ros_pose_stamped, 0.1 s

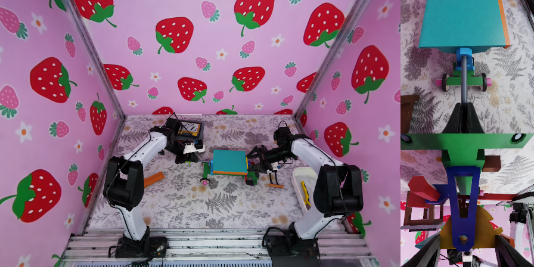R 308 -162 146, 4 79 -61, -100 8 3, 67. L 331 86 143, -6 -68 -73, -100 10 -1, 7. Camera -122 61 885, 64 0 -77, -1 -100 -1
right_pose: {position: {x: 0.3081, y: -0.1622, z: 0.1464}, orientation: {x: -0.606, y: 0.663, z: 0.308, w: 0.315}}
right_gripper: {position: 0.0669}
left_pose: {position: {x: 0.3310, y: 0.0861, z: 0.1434}, orientation: {x: 0.624, y: -0.690, z: 0.248, w: 0.268}}
left_gripper: {position: 0.0069}

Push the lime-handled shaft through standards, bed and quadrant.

right_pose: {position: {x: 0.3081, y: -0.1622, z: 0.1464}, orientation: {x: -0.605, y: 0.663, z: 0.308, w: 0.314}}
right_gripper: {position: 0.0266}
left_pose: {position: {x: 0.3313, y: 0.0785, z: 0.1432}, orientation: {x: 0.624, y: -0.691, z: 0.248, w: 0.268}}
left_gripper: {position: 0.0036}
